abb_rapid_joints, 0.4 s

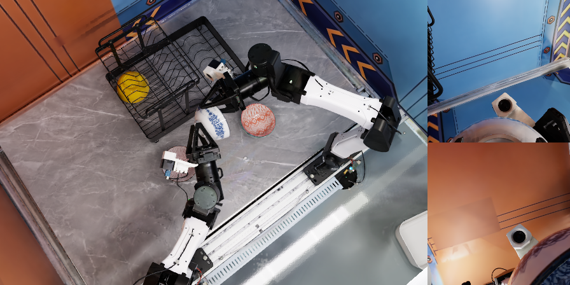R joints 27 79 72 -8 -54 95, 281 -7 378, 14 98 -14, -29 -9 -95, 26. L joints -60 71 31 59 -35 -65, 263 39 332, 88 -39 26, -33 -12 94, 47. Camera -53 215 1426, 23 -17 -96, -60 -80 0
T_ROB_R: MoveAbsJ [26.9,78.6,72.4,-7.9,-53.6,94.8], vmax, fine, tool0;
T_ROB_R: g_MoveTo 26.2;
T_ROB_L: MoveAbsJ [-59.7,71.4,31.5,58.8,-34.6,-65.2], vmax, fine, tool0;
T_ROB_L: g_MoveTo 47.3;

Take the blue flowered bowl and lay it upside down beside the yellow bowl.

T_ROB_R: MoveAbsJ [24.2,77.4,71.8,-13.1,-56.7,91.8], vmax, fine, tool0;
T_ROB_R: g_MoveTo 26.4;
T_ROB_L: MoveAbsJ [-59.5,71.0,31.3,58.0,-35.2,-63.7], vmax, fine, tool0;
T_ROB_L: g_MoveTo 28.3;
